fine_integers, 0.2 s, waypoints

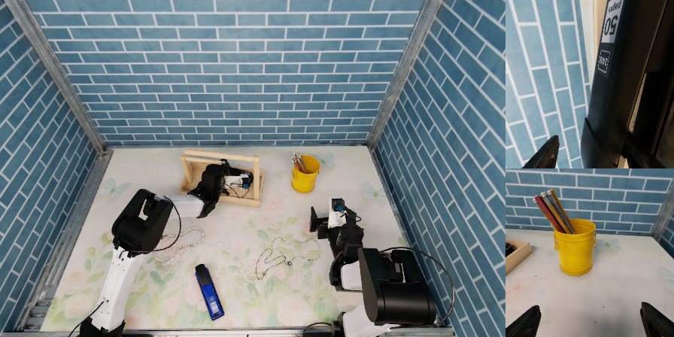R 362 -309 109, 98 5 -19, 6 -100 6, 93. L 582 39 56, 93 -15 -33, -32 10 -94, 60. Camera -123 -66 884, 65 -1 -76, -1 -100 0
36212,-30871,10899,24142,1335,19937,9260,58212,3868,5567,-13105,16149,-10953,6018

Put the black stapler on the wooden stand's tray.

36215,-30870,10911,24138,1334,19943,9260,57621,3870,5551,-13153,16204,-10998,6052
